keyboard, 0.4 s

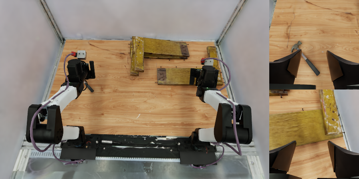R 393 843 529, 33 51 79, 94 -22 -25, 86. L -283 803 570, -1 45 89, 100 3 0, 65. Camera 934, -1 88 48, 100 1 0

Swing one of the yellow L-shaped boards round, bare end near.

R> d35 r12 w30 k14 e1 j5 L> a20 f13 w11 k25 q16 l7 x19
